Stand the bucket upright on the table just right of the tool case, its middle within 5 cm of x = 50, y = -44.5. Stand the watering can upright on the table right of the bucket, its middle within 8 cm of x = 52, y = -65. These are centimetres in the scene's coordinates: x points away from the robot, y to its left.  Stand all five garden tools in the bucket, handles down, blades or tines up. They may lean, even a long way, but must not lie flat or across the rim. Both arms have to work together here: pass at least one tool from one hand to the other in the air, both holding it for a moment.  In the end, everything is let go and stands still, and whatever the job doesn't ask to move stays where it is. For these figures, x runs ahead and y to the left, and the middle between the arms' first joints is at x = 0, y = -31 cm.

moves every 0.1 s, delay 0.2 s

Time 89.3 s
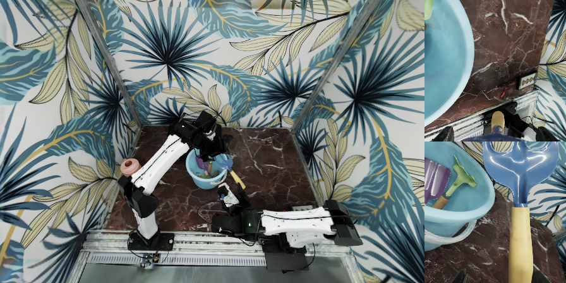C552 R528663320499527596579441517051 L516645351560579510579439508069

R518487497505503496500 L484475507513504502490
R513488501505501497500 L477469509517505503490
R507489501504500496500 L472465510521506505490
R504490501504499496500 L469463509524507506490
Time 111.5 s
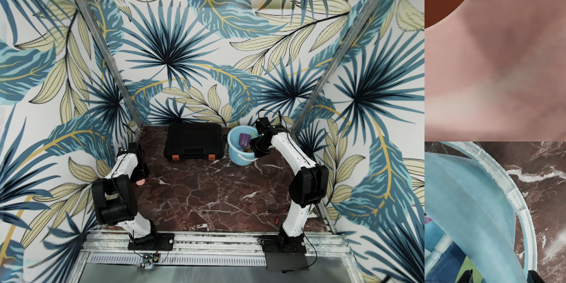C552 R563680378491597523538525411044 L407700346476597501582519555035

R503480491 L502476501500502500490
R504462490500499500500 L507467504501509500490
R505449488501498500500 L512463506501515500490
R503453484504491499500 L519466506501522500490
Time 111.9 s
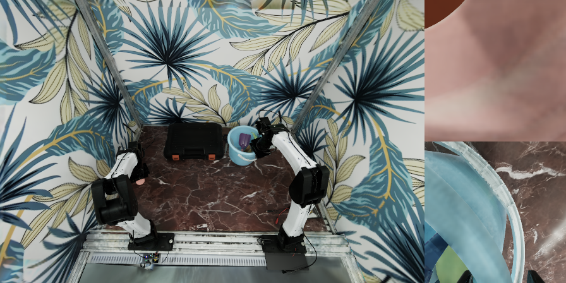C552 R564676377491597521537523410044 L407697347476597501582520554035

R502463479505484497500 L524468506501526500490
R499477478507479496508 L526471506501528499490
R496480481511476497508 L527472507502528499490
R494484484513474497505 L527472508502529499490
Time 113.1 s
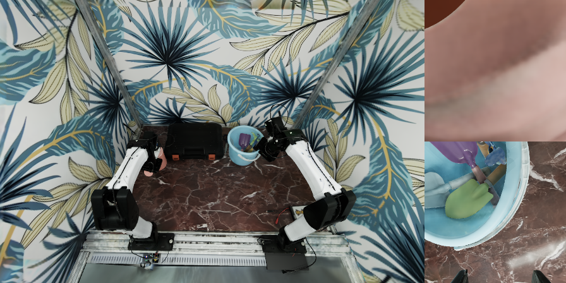C552 R562661364481591537580536452052 L430681353483598513596520478035

R482488496521473499500 L534479509504530498490
R482489495521472499500 L534481509503529498490
R482489495521472499500 L535482509503529497490
R481489495521472499500 L536485509502529497490
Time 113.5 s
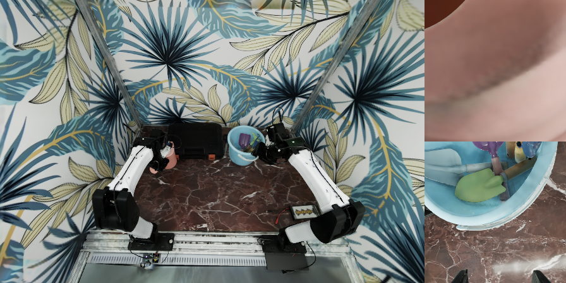C552 R559661361474587543589538477052 L439678355488598518586519452035

R481490494521472499500 L537488509501530497490
R480491494522473499500 L538490508501530497490
R480491493522473499500 L538490508501530497490
R479491493522473499500 L539489507501530497490
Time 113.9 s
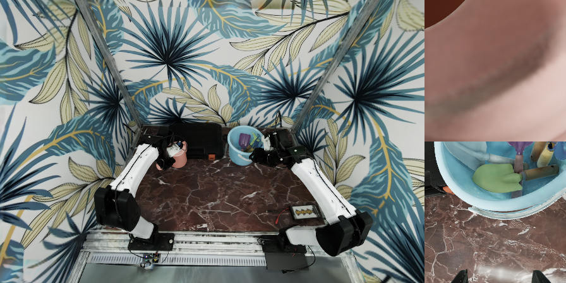C552 R556661357466582546593537504052 L449675357494598521569519430035

R479490493522473499500 L540490508501530497490
R479491493523472499500 L540491506501530497490
R479492492523472500500 L540491505501530497490
R479493491523472500500 L540492504501530496490
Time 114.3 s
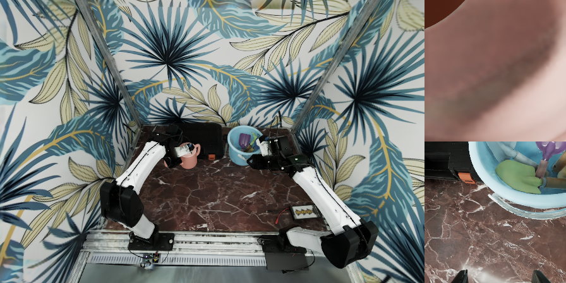C552 R552662354457576548590532530052 L460674359500598521546518413035

R478492490523473500500 L540492504501530496490
R477493490523473500500 L541493503500530496490
R477493490523473500500 L541493502500530496490
R478494491523473501500 L542493501500530496490
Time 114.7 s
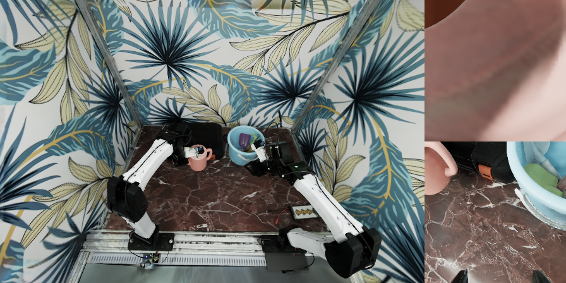C552 R547664350447570547579522557052 L472674361507598519517518403035

R479494492522475501500 L539494499500529496490
R482492494519480502500 L530494498500522496490
R484491495517483502500 L527494497500519496490
R485490496515486503500 L524494497500517496490
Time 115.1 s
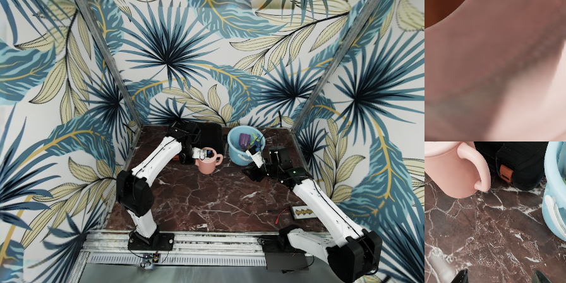C552 R544666347439566545567512574052 L481674362511598516492517402035

R486492495514487503500 L525494497500516496490
R488493495512488503500 L523495497499515495490
R490492496510491503500 L520495496499513495490
R491490497509493503500 L518495496499512495490
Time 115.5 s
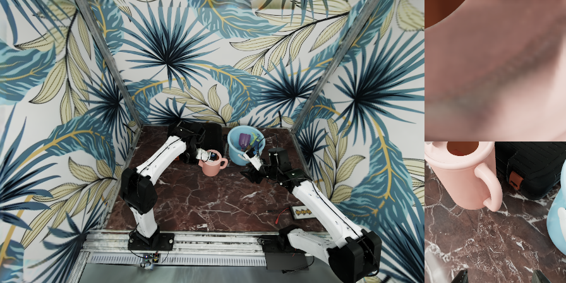C552 R542667346436563543560506580052 L486675362513598514479517404035

R492490498507495503500 L518494496499511496490
R492491498506495504500 L519494496499511496490
R493492498506496504500 L518494496499510496490
R494493498505497503500 L515495495499507496490
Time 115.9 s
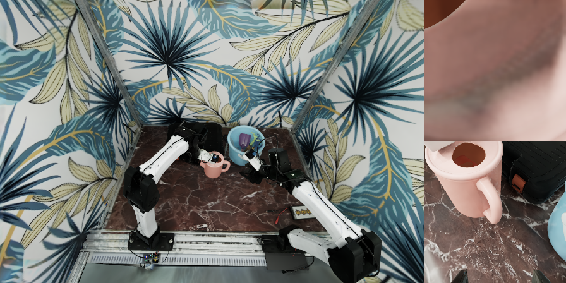C552 R541666346434561543557504582052 L489675362514598513471517406035

R496495499504498502500 L512494496499505495490
R498496500 L510494496499504495490
L509494497499503495490
L509494497499503495490
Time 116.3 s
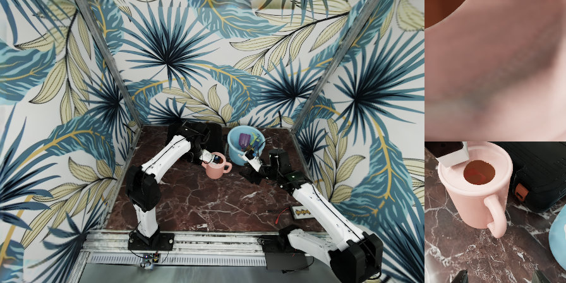C552 R540664346431558544555501583052 L490675361515598513468517407035

L509494496499502496490
L507494497499502496490
L505496498499501497490
L503498498
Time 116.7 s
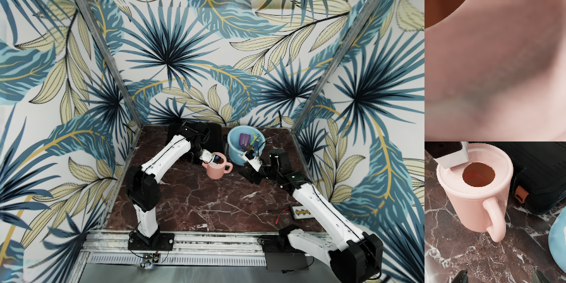C552 R540664346431558544555501583052 L492674361518598512467517407035

hold
hold
hold
hold
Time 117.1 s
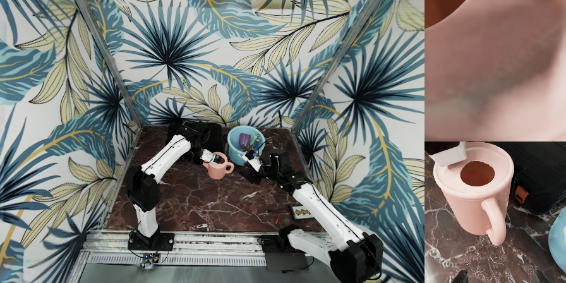C552 R540664346431558544555501583052 L492674360519598511466517407035

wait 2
R490509508498500500500
R480517516497500500500
R480517516
R480517519
R480512520
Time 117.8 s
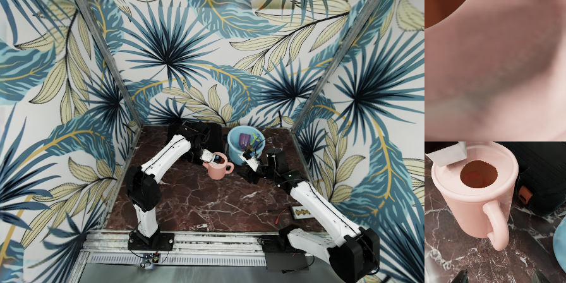C552 R535668347431560540553504585052 L492674360519598510466517407035

R479513520502502501500
R481514519
R489508515502503500500
R494503511502503500500
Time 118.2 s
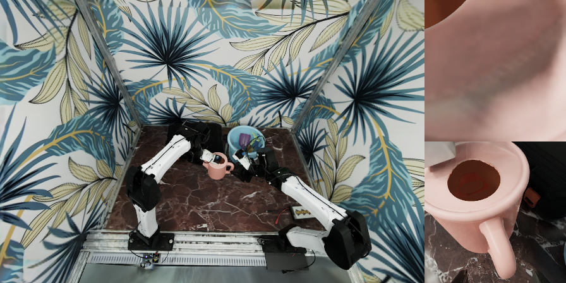C552 R529673352430560540552505585052 L492674360519598510466517407035

R497500508502503500493
R498501507501503500493
R498502506500502500495
R498503505
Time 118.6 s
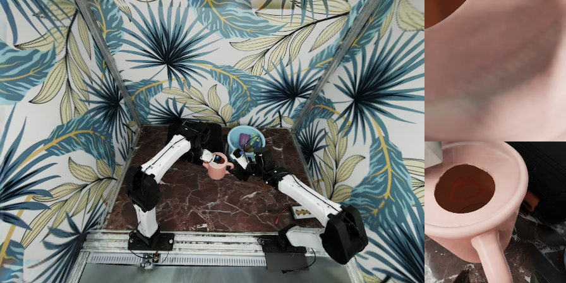C552 R529673353430559541553504585046 L492674360519598510466517407035

R499503504
R499501503
R499500502500501500460
R499499501500500500460
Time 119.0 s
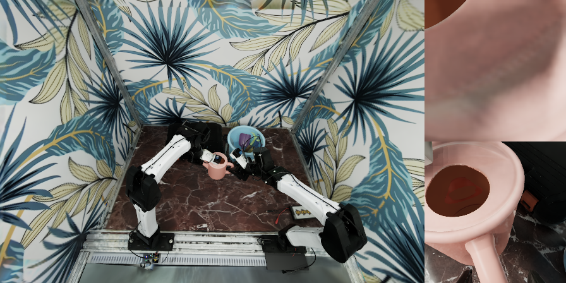C552 R528674354431559542555504584034 L492674360519598510466517407035

R500499501501500500477
R501499501500501500485
R501499501500501500486
R501499501500501500486
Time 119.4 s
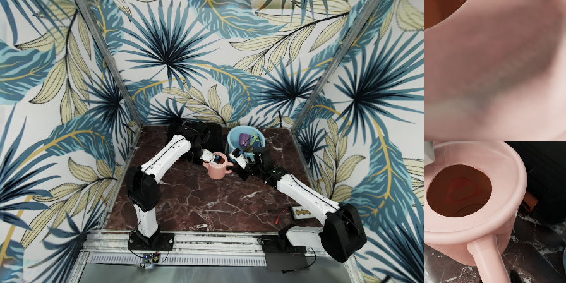C552 R528674354431559542554503584016 L492673360519598511467517407035

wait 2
L500500500500501500524
L500500500500501500524
L500500500500501500521
hold
R499498499
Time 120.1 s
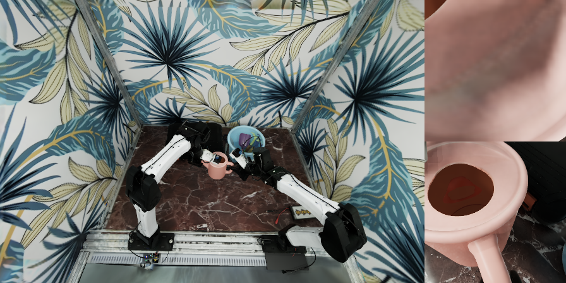C552 R528674354432559543556504583015 L492673360519598511466517407058

R499498499
R499498499
R499498499 L497488498
R499498499 L494475496
R499498499 L492463495
L488461491
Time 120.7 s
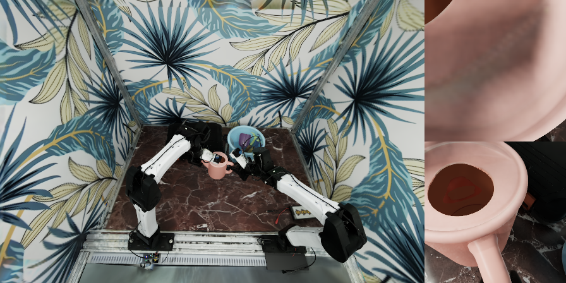C552 R529674354432559543556504583015 L493670361521597513466519408058

L487469488496499502500
R509502495500500500490 L488487488494499503500
R519505490500502499490 L490501490493499504500
R532504485500505499490 L492509494494499503500
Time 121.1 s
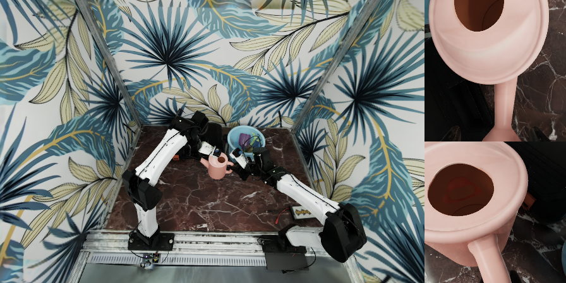C552 R529674354432559543556503583015 L491656359522596515465522409058

R542503483500507498490 L494508497496499502500
R536502485499507499490 L495505499497499501500
R535499487498508499490 L495505499497499501500
R536498486497509500490 L496504499
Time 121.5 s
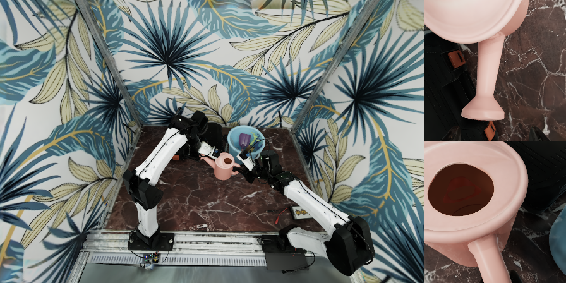C552 R540672351436558550562500579015 L491656358520597513465520408058

R541497486497511500490 L498504500
R530500488497508500490 L499503500
R529502487496508500490 L500502500
R532503486495510500490
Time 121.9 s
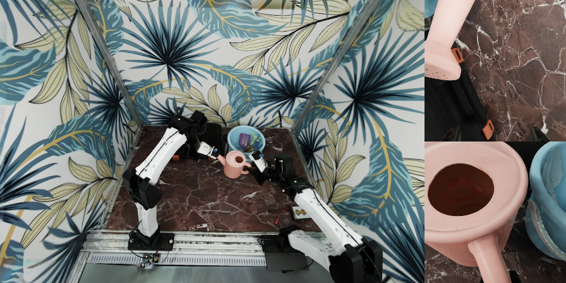C552 R552667349443556559571499570015 L489657359519597512466518408058

R540500485495514500490
R528501487496510500490
R527502487495510500490
R531500489495512500490
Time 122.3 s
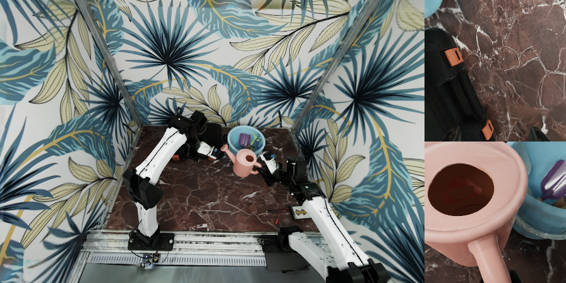C552 R563664347450556567580499560015 L490657359520597512466518408058

R535496490496515500490
R537489491498517501490
R538486493499517501490
R534488495498516501490
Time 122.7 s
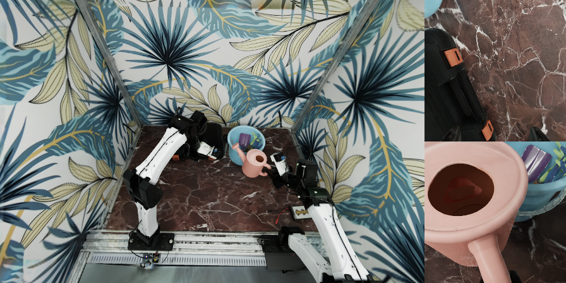C552 R574662345462558572588500547015 L490657359520597511466518408058

R534491500498517501490
R535492503498517501490
R531495504498516501490
R533499513498517501490
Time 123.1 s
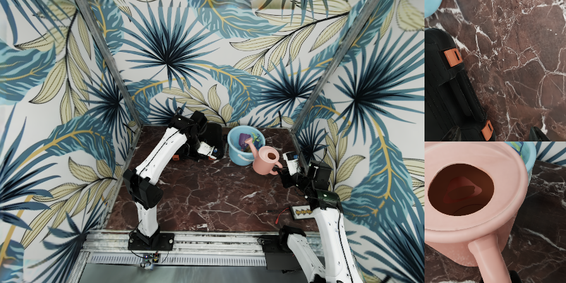C552 R586658345475557578595500531015 L490657359520597511466518408058

R533503520498517501490
R537505526499518501490
R537507533501518500490
R533508537503516499490
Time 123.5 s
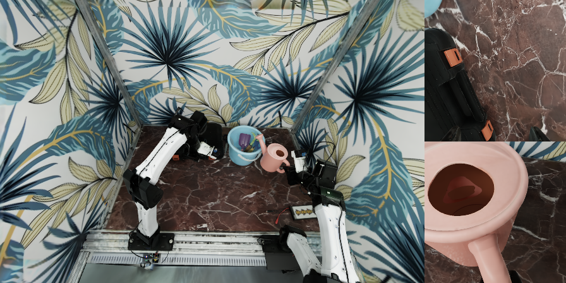C552 R595661349485561578599503517015 L490657359520597511466518408058

R531509539505515498490
R524506529504512498490
R521512528504511498490
R518518530503511498490
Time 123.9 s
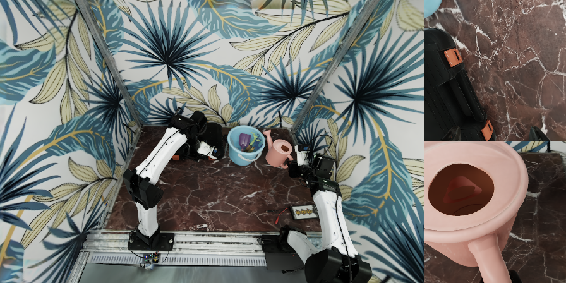C552 R602665358493561579600503507015 L490657359520597511466518408058

R519527535502511499490
R514523526501509499490
R512521525503509499490
R511521527504509499490
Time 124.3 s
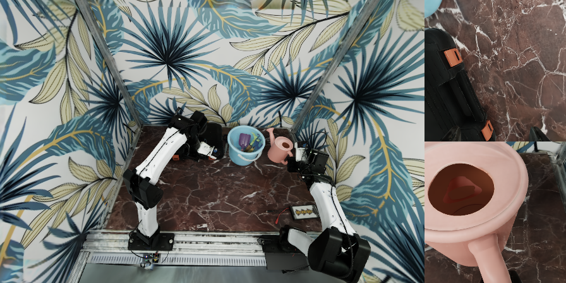C552 R606673367500562579600502499015 L490657359520597511466518408058

R510529532504509499490
R509525523502508499490
R508525521503508499490
R507523522505508498490
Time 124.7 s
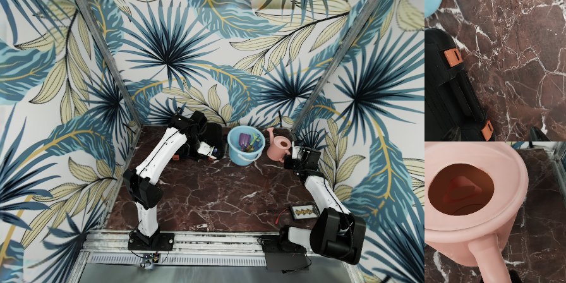C552 R608681374503563578600502495015 L490657359520597511466518408058

R507530524504508498490
R506525516503507499490
R506519511504507499490
R506514508505506499490
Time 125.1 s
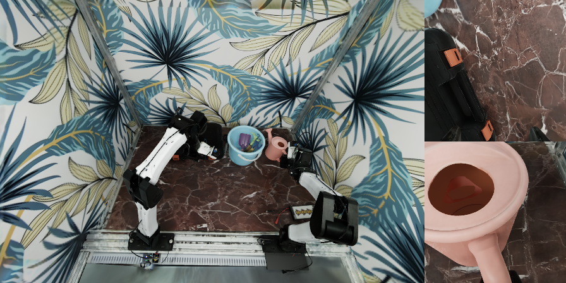C552 R608690380506563578600502491015 L490657359520597511466518408058

R504517507504505499490
R503520505502504499490
R503516503502504499490
R503512502502504499490
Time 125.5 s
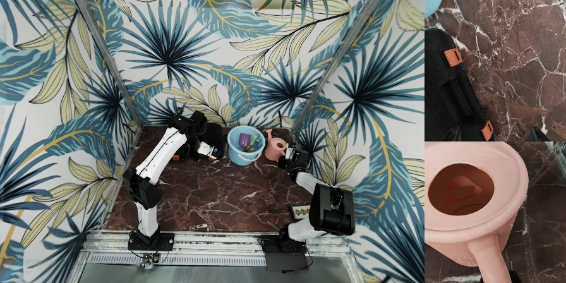C552 R609695382508561579599501489015 L490657359520597511466518408058

R503511501502504499490
R502512500501503499490
R502515499501503500490
R502515498501503500490
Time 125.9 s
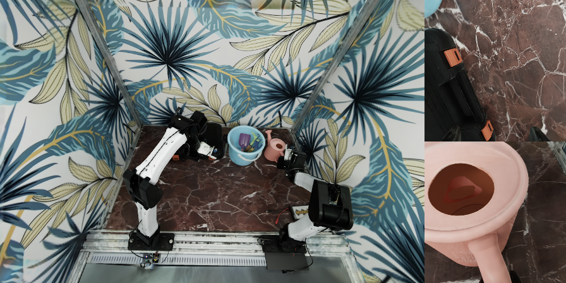C552 R610697383509559580599501488015 L490657359520597511466518408058

R502513498501503500490
R502509498501503500490
R502506499500503500490
R502507498500503500490
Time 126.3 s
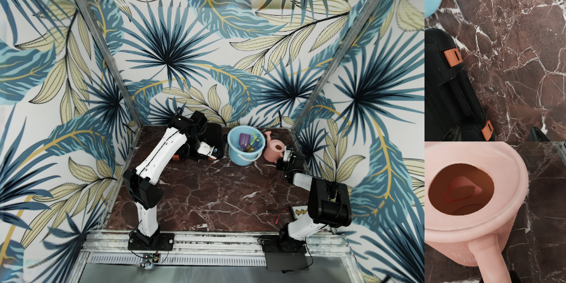C552 R610699383509559580599501488015 L490657359520597511466518408058

R502507497500503500490
R502507498500503500490
R501506498
R501505498
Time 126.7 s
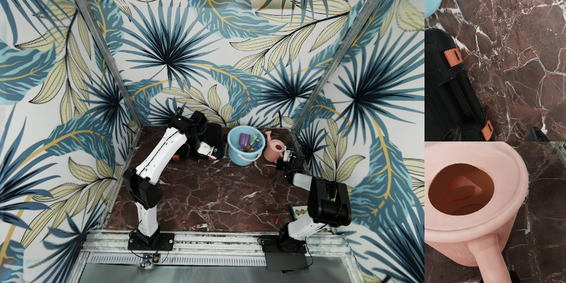C552 R610700383509558581599501488015 L490657359520597511466518408058

R501505497
R501505497
R501504497
R501504497
